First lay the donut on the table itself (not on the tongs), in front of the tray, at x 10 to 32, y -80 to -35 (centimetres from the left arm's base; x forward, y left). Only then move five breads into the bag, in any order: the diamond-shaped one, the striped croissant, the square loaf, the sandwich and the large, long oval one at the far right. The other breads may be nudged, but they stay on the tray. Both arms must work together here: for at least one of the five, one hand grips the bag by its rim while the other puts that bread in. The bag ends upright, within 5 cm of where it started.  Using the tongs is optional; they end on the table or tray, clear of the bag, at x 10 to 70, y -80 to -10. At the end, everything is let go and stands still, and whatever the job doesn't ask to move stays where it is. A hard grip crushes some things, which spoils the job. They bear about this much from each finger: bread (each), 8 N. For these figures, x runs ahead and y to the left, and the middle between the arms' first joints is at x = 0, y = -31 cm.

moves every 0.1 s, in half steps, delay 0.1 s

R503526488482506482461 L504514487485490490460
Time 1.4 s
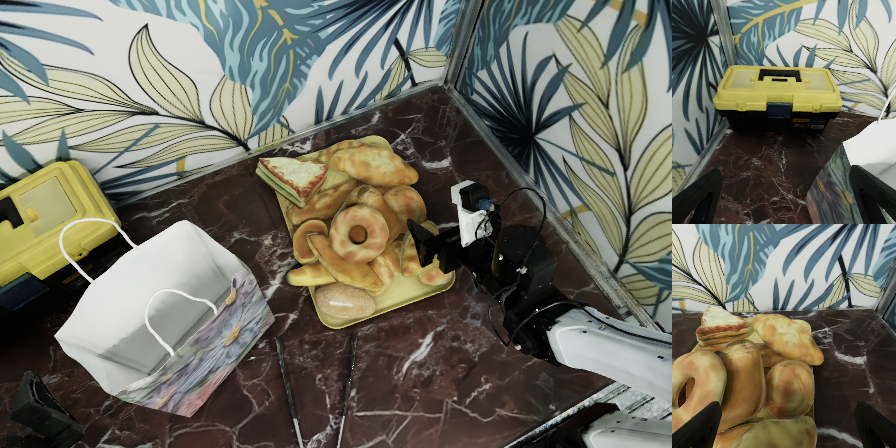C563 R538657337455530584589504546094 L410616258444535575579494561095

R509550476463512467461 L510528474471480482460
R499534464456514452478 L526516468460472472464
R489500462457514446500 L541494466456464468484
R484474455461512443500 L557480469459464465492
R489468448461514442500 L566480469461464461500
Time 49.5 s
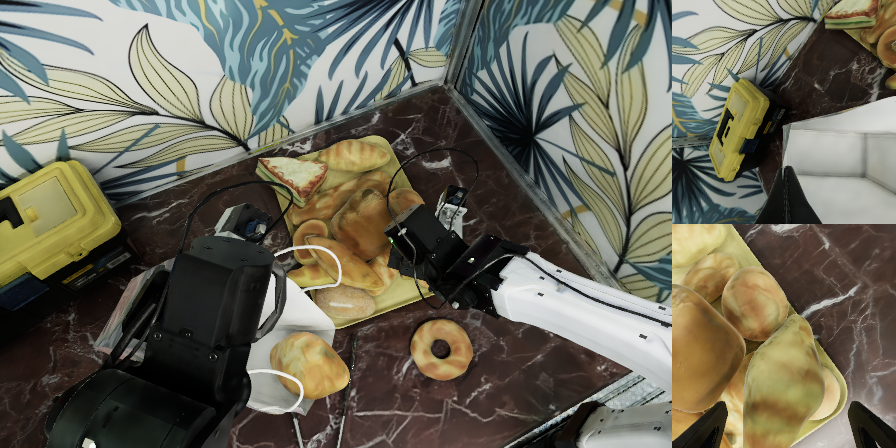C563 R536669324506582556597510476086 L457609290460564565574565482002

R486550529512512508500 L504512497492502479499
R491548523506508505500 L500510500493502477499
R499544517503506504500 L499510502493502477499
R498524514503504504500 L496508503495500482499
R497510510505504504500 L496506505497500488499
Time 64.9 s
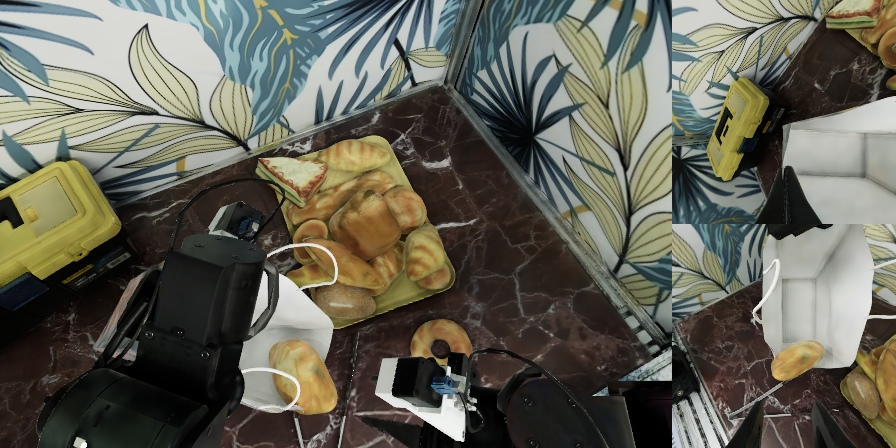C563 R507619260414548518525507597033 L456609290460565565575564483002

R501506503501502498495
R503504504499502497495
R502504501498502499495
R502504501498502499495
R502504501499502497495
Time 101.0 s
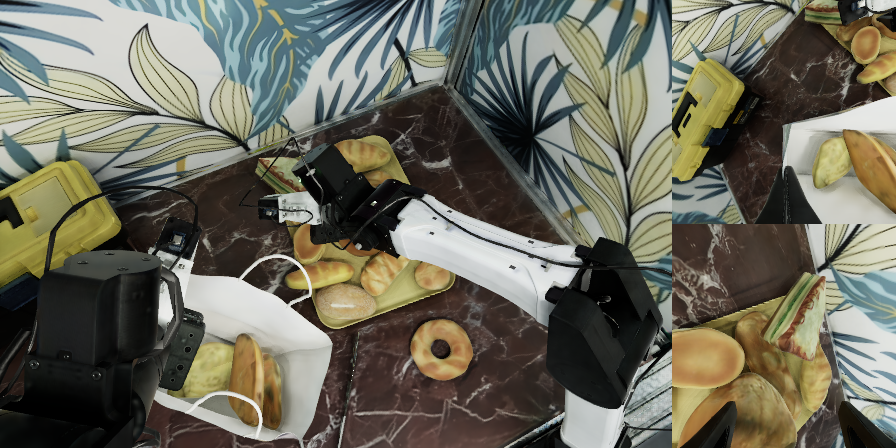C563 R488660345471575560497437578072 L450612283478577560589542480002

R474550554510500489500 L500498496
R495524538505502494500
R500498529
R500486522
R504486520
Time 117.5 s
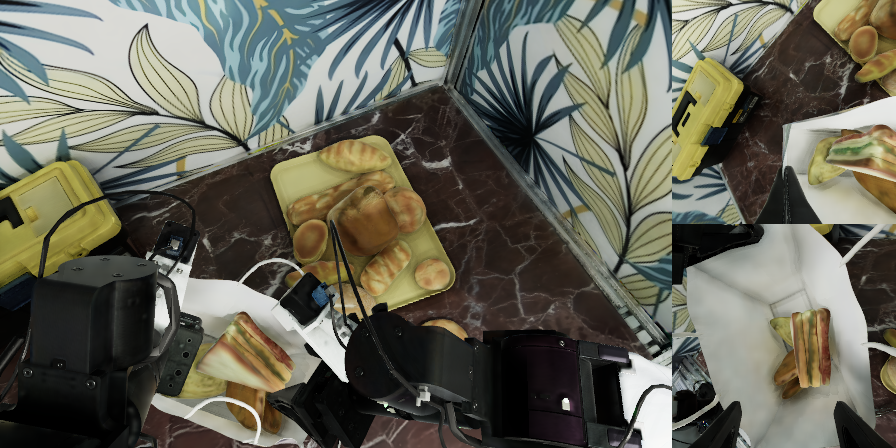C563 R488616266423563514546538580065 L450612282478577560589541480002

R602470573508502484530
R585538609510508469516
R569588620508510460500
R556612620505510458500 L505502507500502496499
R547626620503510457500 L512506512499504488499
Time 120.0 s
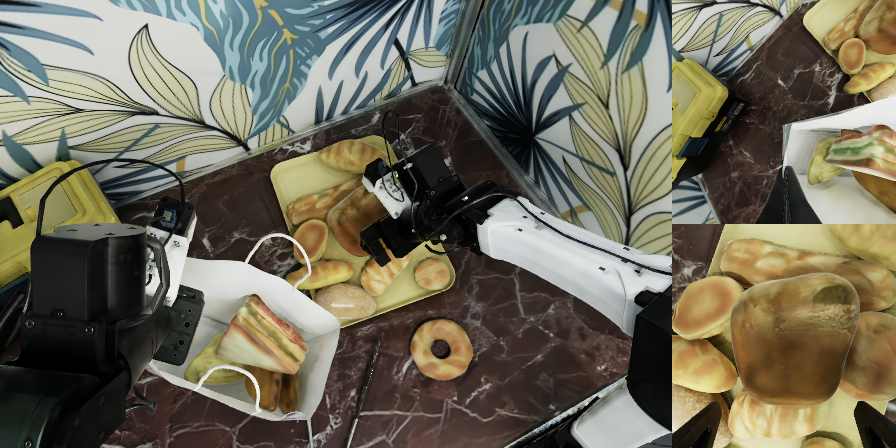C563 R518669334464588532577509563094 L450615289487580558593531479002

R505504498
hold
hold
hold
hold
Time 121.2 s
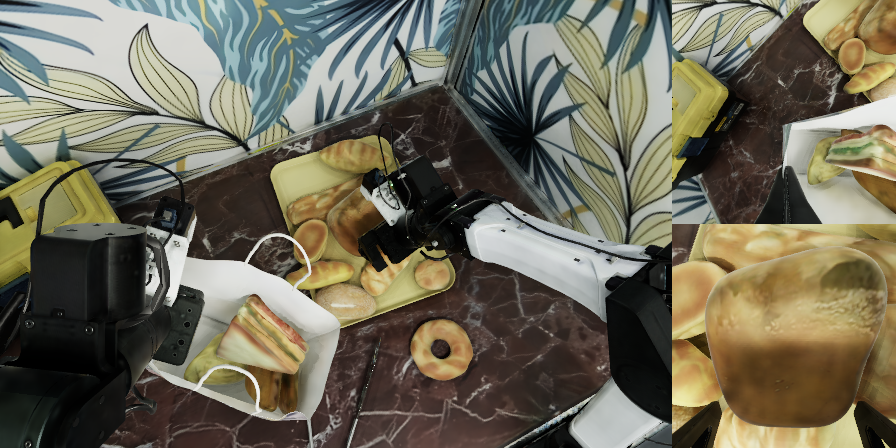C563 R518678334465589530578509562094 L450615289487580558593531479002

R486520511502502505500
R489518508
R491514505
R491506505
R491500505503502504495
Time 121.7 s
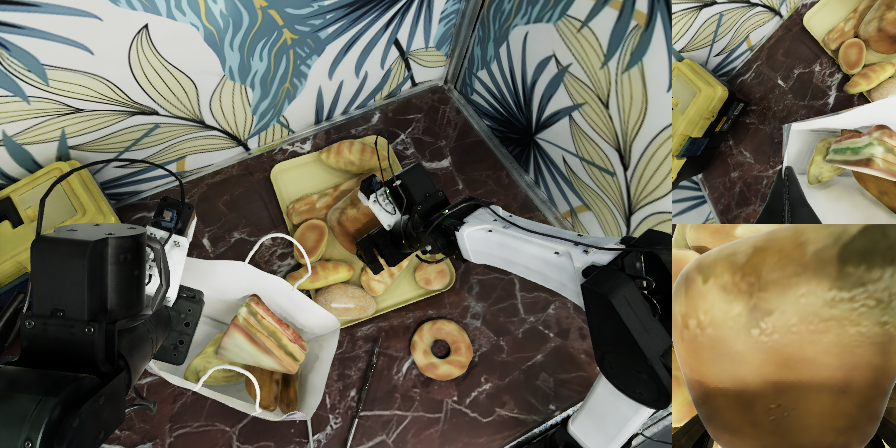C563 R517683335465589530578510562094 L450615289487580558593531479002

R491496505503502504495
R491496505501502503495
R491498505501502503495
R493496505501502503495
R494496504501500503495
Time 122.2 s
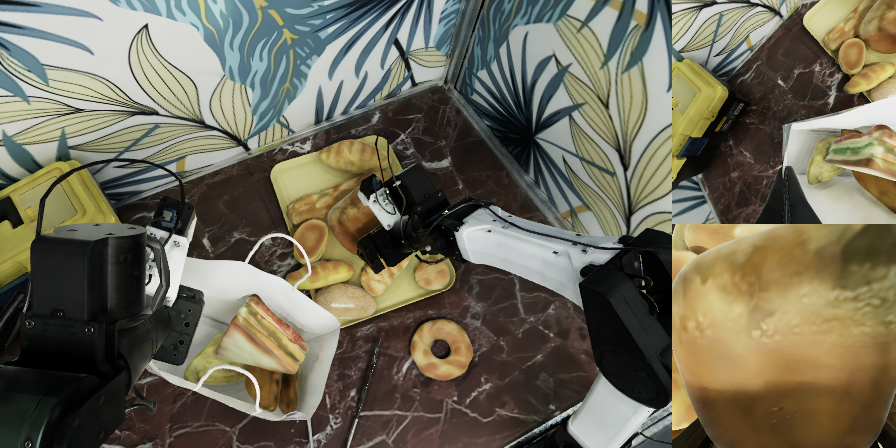C563 R517683335465588530578510562087 L450615289487580558593531479002

R494496504501500503495
R495496502502500501495
R495496502502500501495
R495496502502498501495
R496496503502498501495
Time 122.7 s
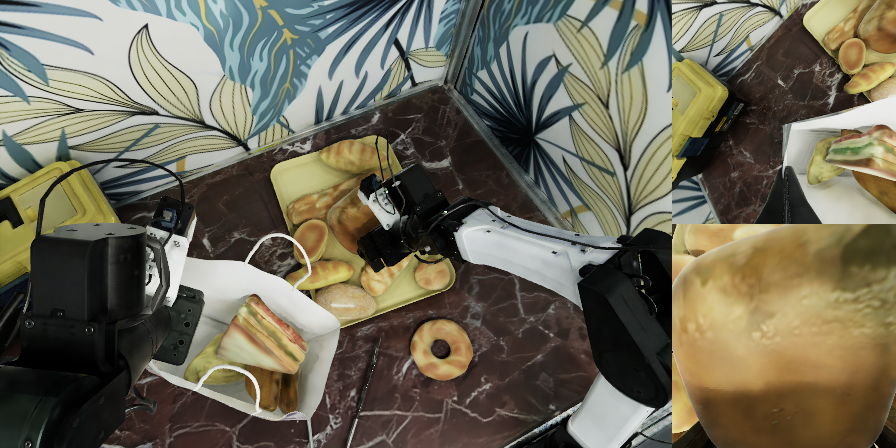C563 R517683335464588531579511561083 L450615289487580558593531479002

R497496501502498501509
R497496501
R497496501
R497496501
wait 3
R506484492495500497500
R513470482490500493500
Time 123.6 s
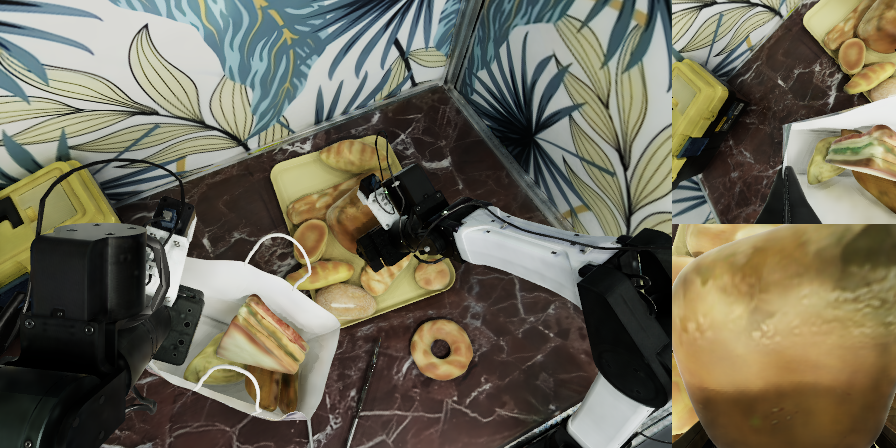C563 R516683335464588531578511561083 L450615289487580558593531479002

R516438476490498493500
R518412471490498493500
R524380449495492496500
R530358428500486500500
R539354399502480501500
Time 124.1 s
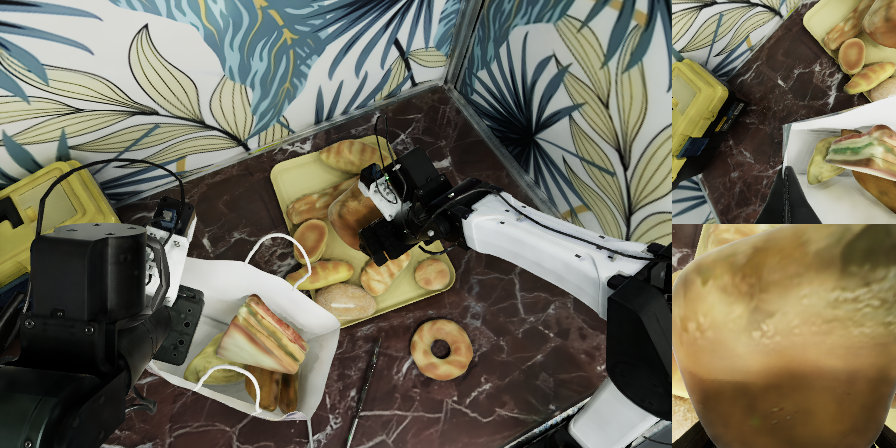C563 R518671333466590527578510562083 L450615289487580558593531479002

R547358383500476500500
R547368374498476499500
R550378369498474499500
R549386366497474501500
R550392362499474502500
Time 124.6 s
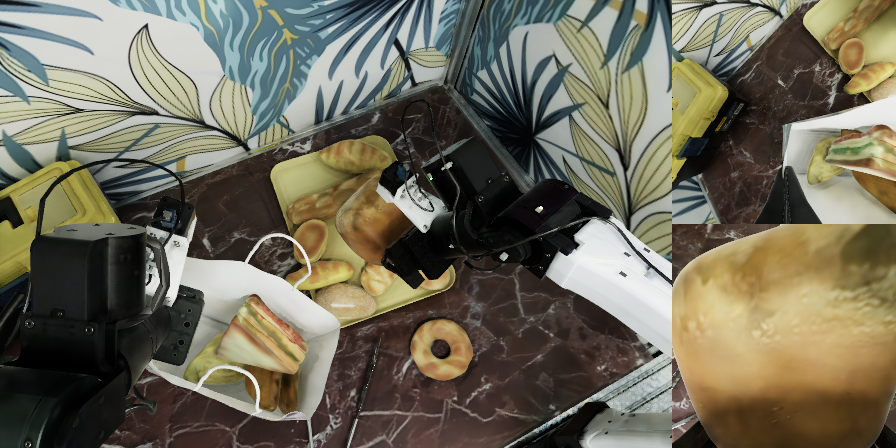C563 R523645316461588528569509571083 L450615289487580558593531479002

R549396361500472500500
R548400359500472500500
R549404364502474501500
R553408370503478499500
R527408382507476499500
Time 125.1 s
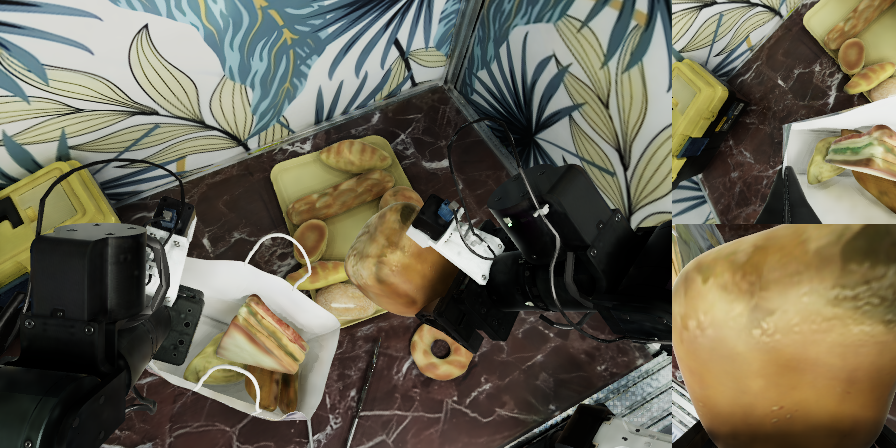C563 R529620289450584523552507585083 L450615289487580558593531479002

R501408396509474500500
R456426421506474496500
R425448449502476492500
R423472476500486491500
R435486491499492493500
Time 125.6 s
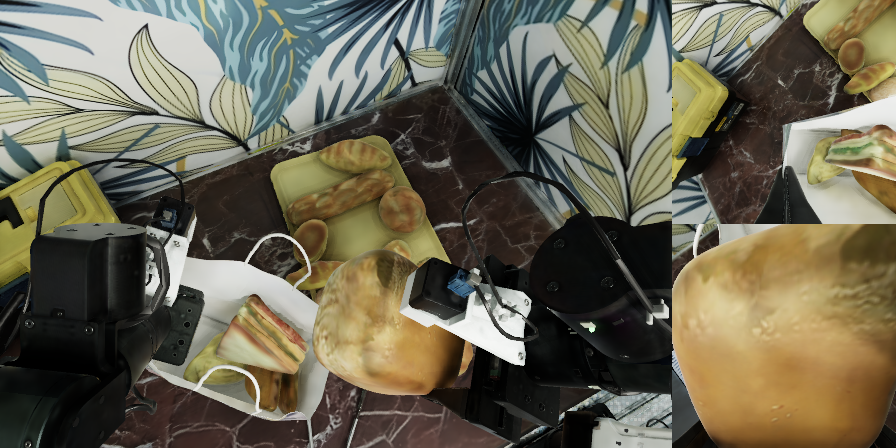C563 R518600270441580514528503596083 L450615289487580558593531479002

R477494498
R505486498
R516488499
R516496499
R515496501
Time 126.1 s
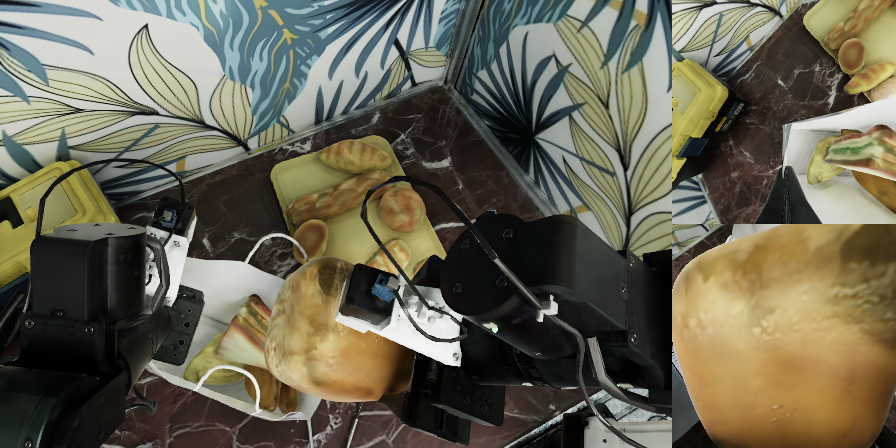C563 R511600269444582511524503597083 L450615289487580558593531479002

R514494502
R513494502
R511494501
R508494502
R504496502
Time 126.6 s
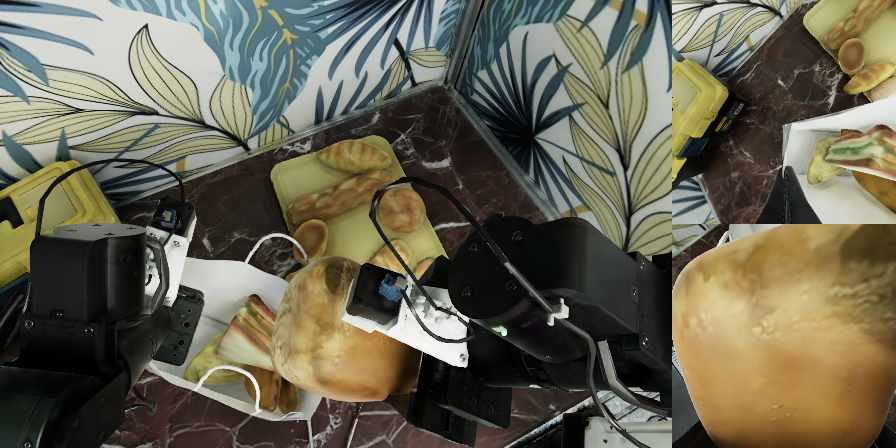C563 R512599269444582512526503597083 L450615289487580558593531479002

hold
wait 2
R485512504499502497500
R471522504498502495500
R447542508498500490500
R425562508497500488500
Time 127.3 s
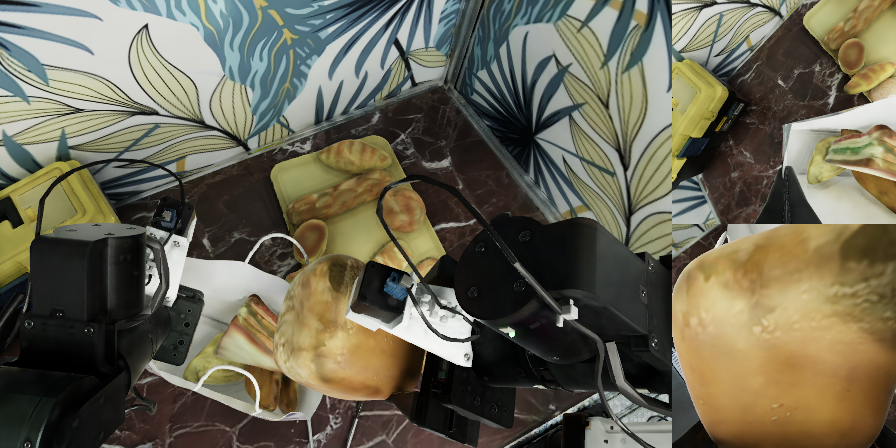C563 R512600269445582513527503596083 L450615289487580558593531479002

R412568509498498490500
R411570511
R418564509
R424564510
R438562504499498497500
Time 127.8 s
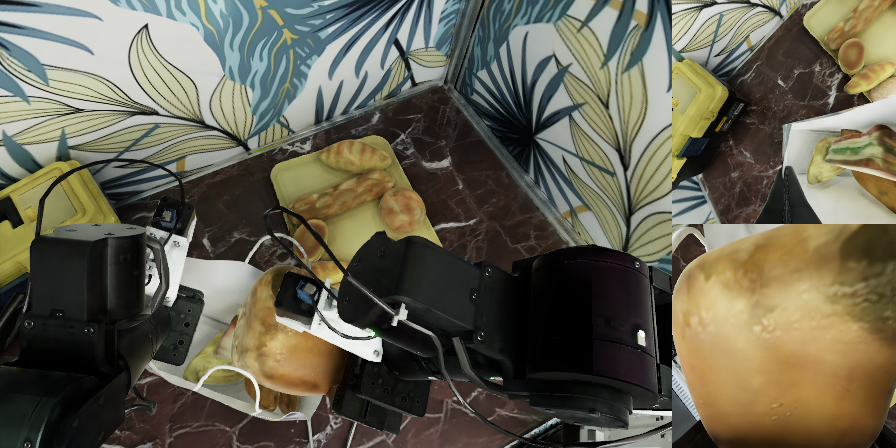C563 R499611271450586512527503596083 L450615289487580558593531479002

R450562503498498495500
R465546499498498495500
R479534497
R487520496
R488518497
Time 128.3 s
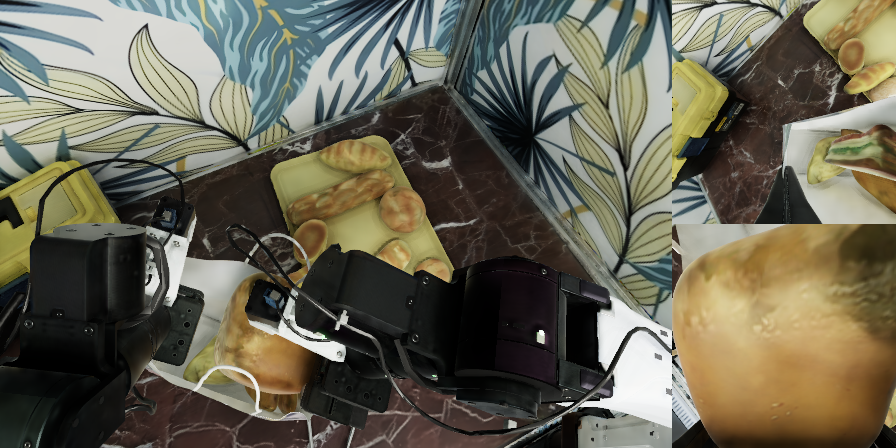C563 R493618272451586511527503596083 L450615289487580558593531479002

R489520495
R489520495
R491518496
R495514497
R498508499
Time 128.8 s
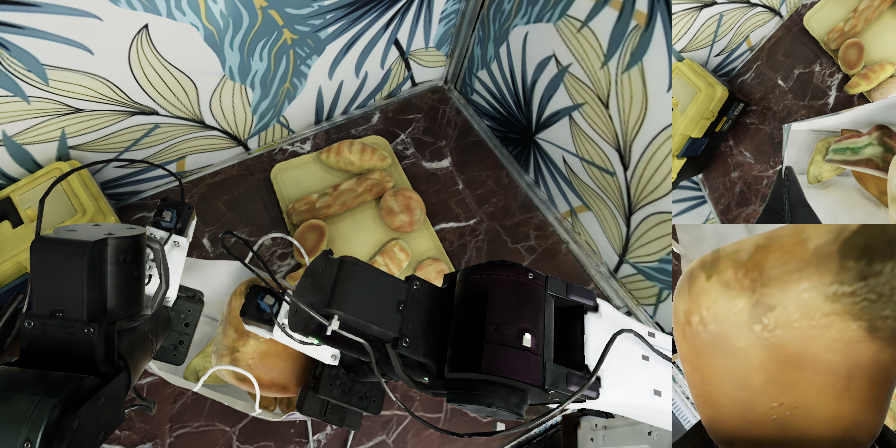C563 R492620272452587510526503596083 L450615289487580558593531479002

hold
hold
hold
hold
R500498500500500500514
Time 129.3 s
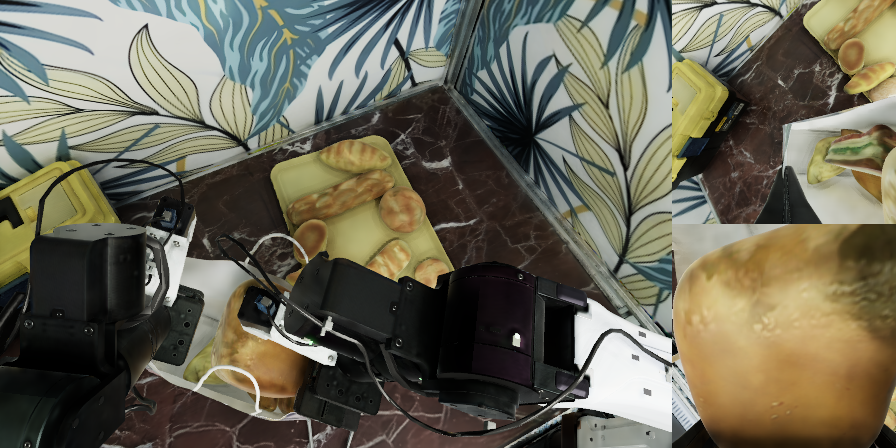C563 R492621272452587510526503597083 L450615289487580558593531479002

R500498500500500500510
R503498499500500500505
hold
hold
hold
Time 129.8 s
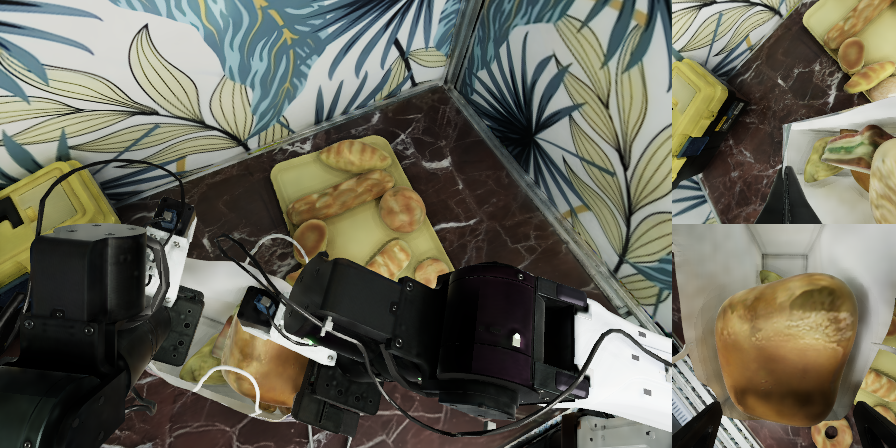C563 R492621272452587510526503597093 L450615289487580558593531479002

R527488495499500497500
R551478491498500495500
R580442485500498500500
R602406482503498508500
R627394499507500519500
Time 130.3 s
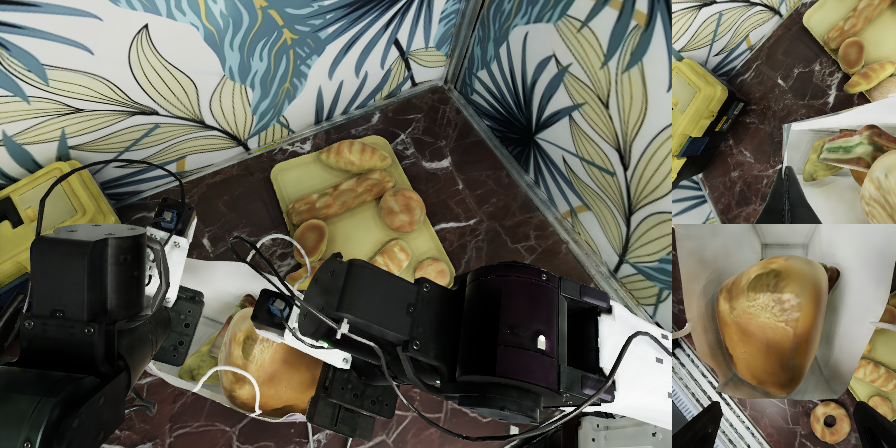C563 R497618270453588510526503597093 L450615289487580558593531479002

R648406515509504522500
R663452536509516513500
R658494540505524503500
R619522526500520496500 L496500500501496498499
R584528514495514491500 L493500501500492496499
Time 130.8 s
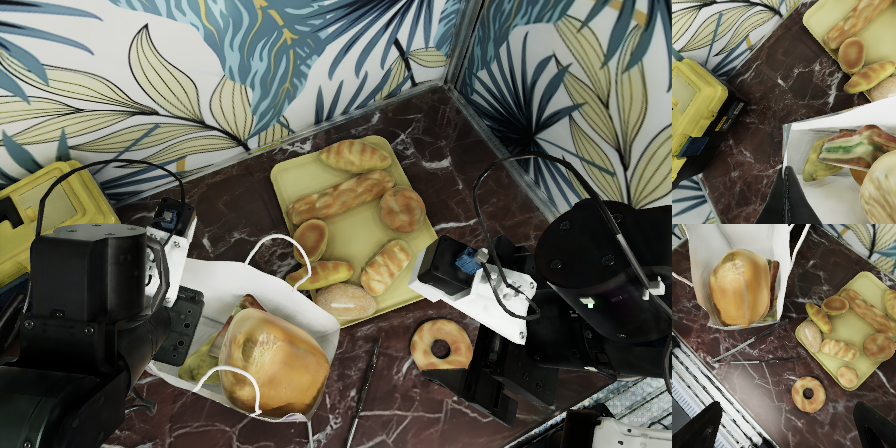C563 R526602276443579523539500592093 L450615289487580558593531479002

R542522500495502493500 L485504499501482494499
R518516495495498496500 L476506500500474491499
R506512492497494496500 L464510501498466490499
R505508494497496496500 L455512501499460488499
R505504494 L449518500497454488499
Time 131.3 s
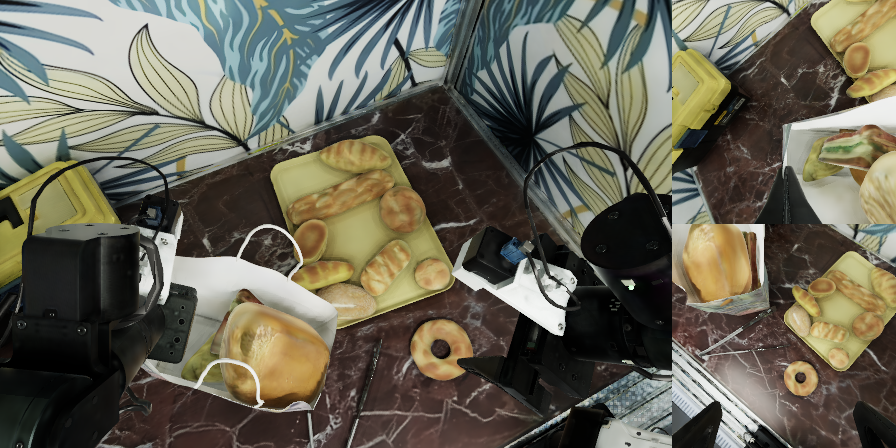C563 R534605278447581525543500590093 L448614288485580558596527488002

R504504495 L445528500495448487499
R504502495 L444534497495444487499
R502502496 L441538494496442485499
L441540489497440483499
L439544484499438484499
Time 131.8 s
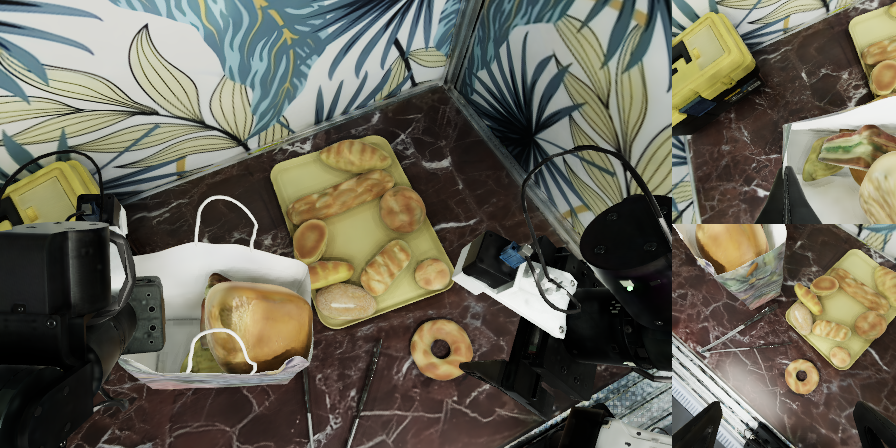C563 R534605277447581524542501591093 L440614287476580555597520513002

L441548479499438484499
L447552472499438484499
L449544467501438485499
L452534461504438487499
L457528455507440490499
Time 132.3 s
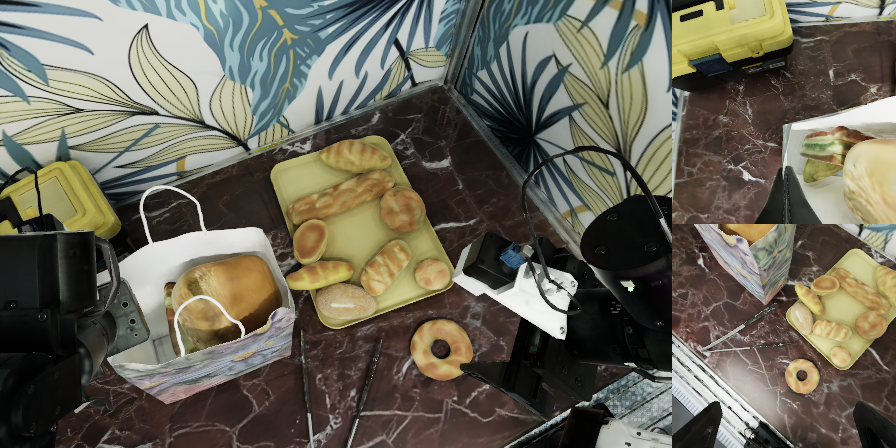C563 R534605277447582524542501591093 L430621284466583545587509549002

L463526451507444490499
L471524455508448493499
L473526458508452493499
L476530462504458495499
L479530465504464497499
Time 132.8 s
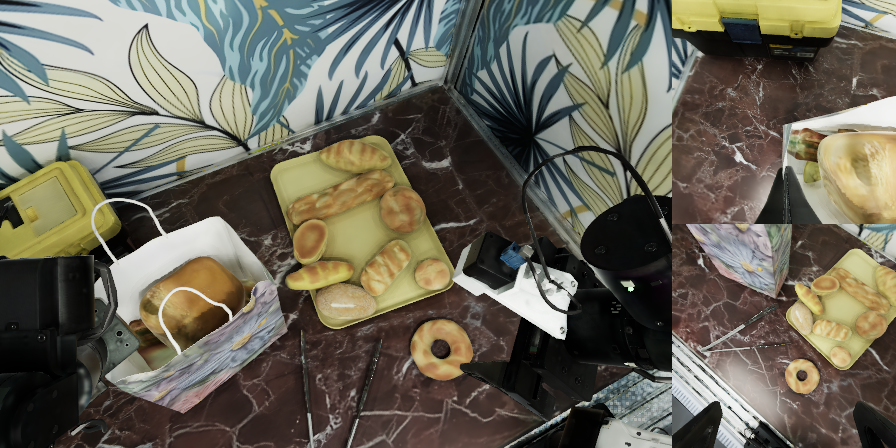C563 R534605277447582524542501591093 L426625276460584537570502571002

L481524475502472501499
L483520481501478503499
L485518486501484503499
L486518487500488504499
L487512489500490504499
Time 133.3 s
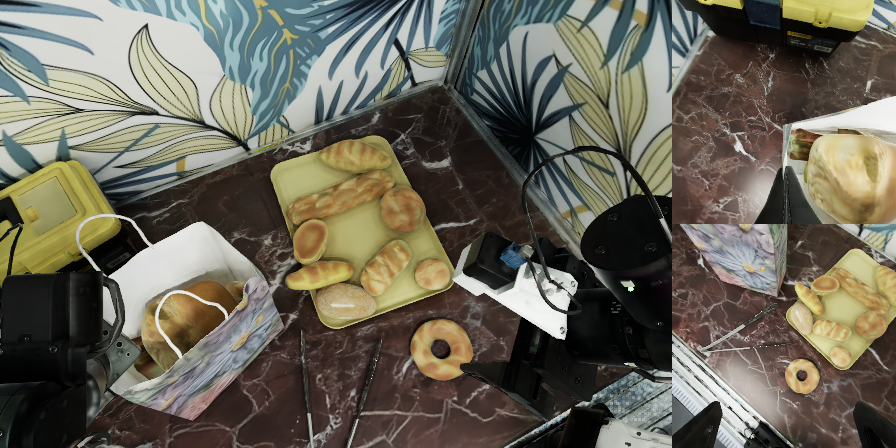C563 R534605277447582524542501591093 L425629273458585533562500579002

L486508493500492504499
L487508494499492506499
L487508494499494506499
L487508494499494506499
L489506495497494505499
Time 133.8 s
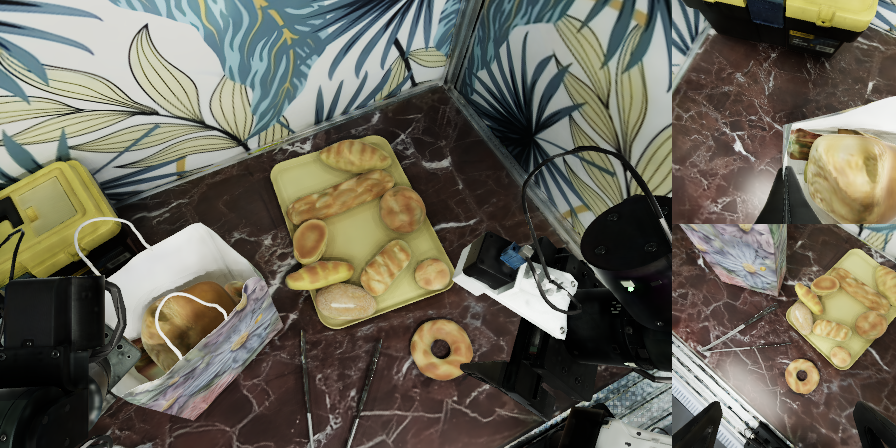C563 R534605277447582524542501591093 L425629272458584533560499580002

L489504495497496505499
L490504497497496505499
L493506497
L493506497
L493504497
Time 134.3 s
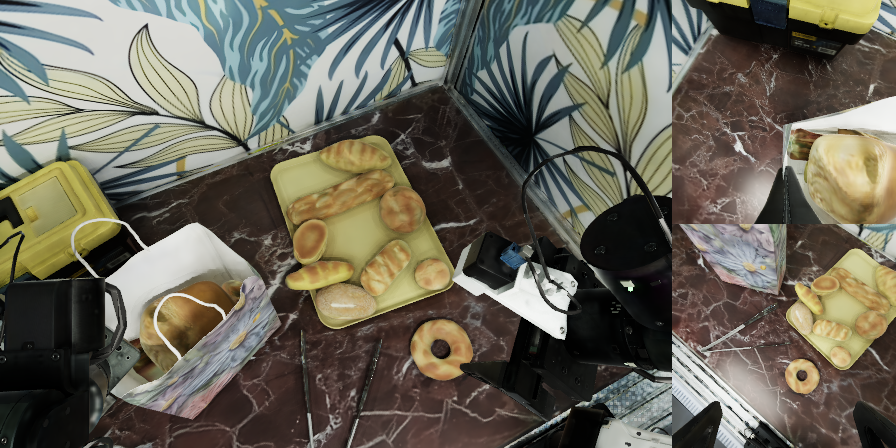C563 R534605277447582524542501591093 L425629272457584533559499581002

L492504498
L494504499
L494504499
L494504499
L494504499
L494504499
L494502499
L494502499
L494502499
L496504498
L500504500
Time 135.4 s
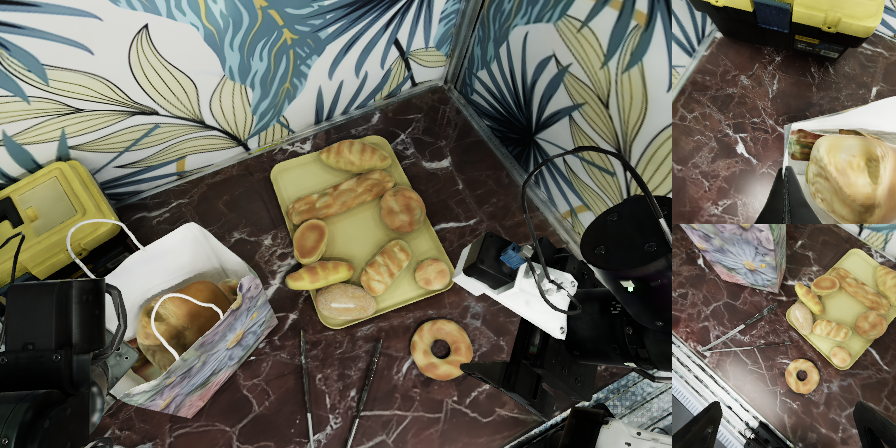C563 R534605277447582524542501591093 L424629272455583533559500581002

L500506500
L501504498
L501504498
L501504498496500498533
L500504500496500498533
L509504500498502495522
L520502501502506487500
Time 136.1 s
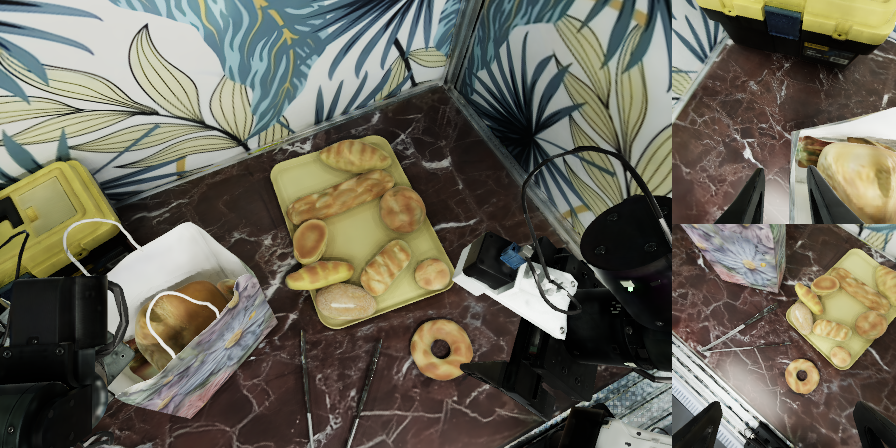C563 R534605277447582524542501591093 L421630272450581530556504583033

L522500500502508487500
L522500500502506487500
L528488483497504488500
L532476466494502490500
L535446459496500494500
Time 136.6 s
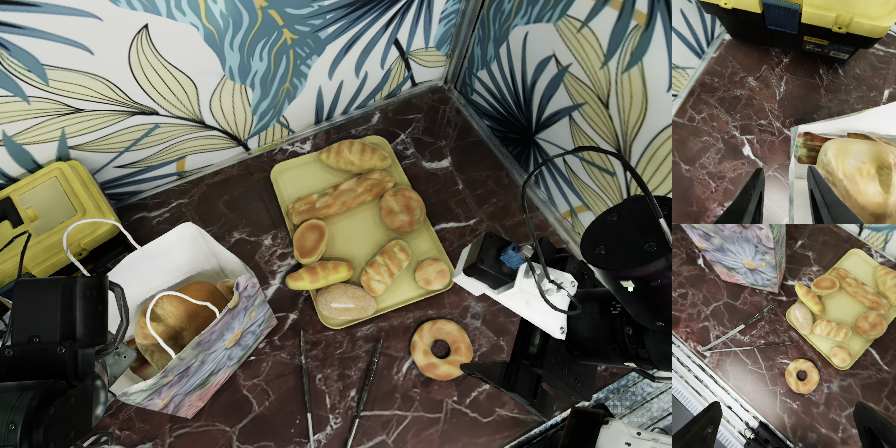C563 R534605277447582524542501591093 L422630271452583528557505582034

L540426459502500496500
L539410461512500497500
L532406462518500500500
L523416467520500501500
L518424476520500501500
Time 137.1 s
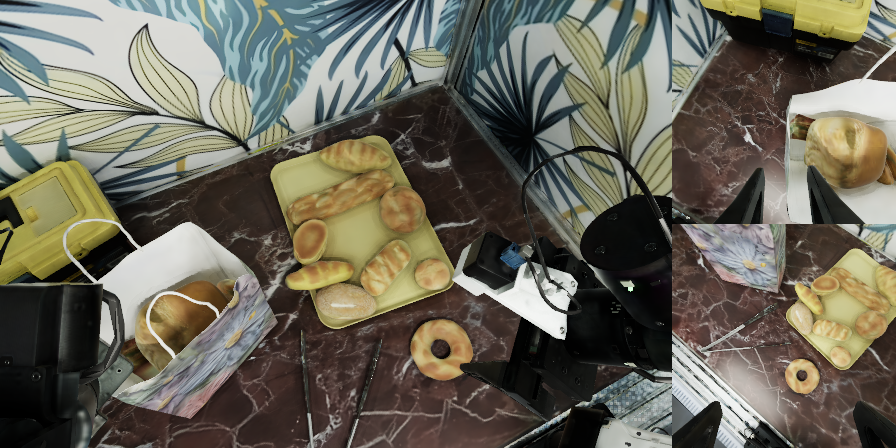C563 R534605277447582524542501591093 L429616266455582534558499581034

L510452483513498502500
L505474489505498503500
L500490491
L499492493
L500490496
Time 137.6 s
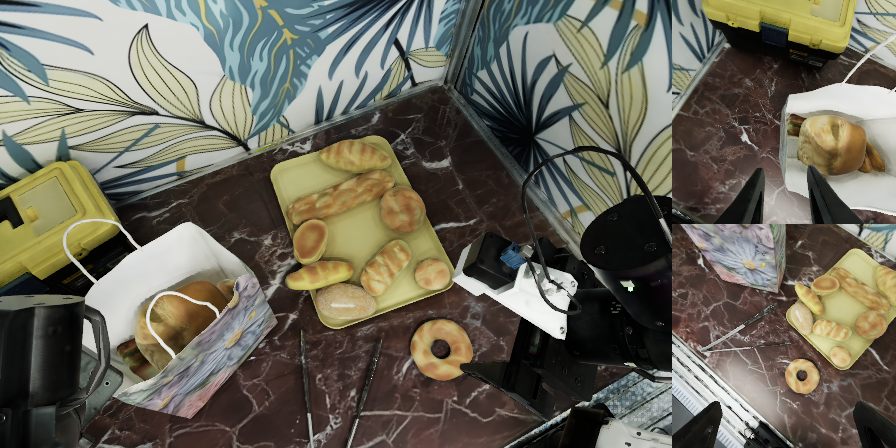C563 R534605277447582524542501591093 L431610264455580539559494581034

L500490496
L502490496
L501492498
L499494497
L499496497
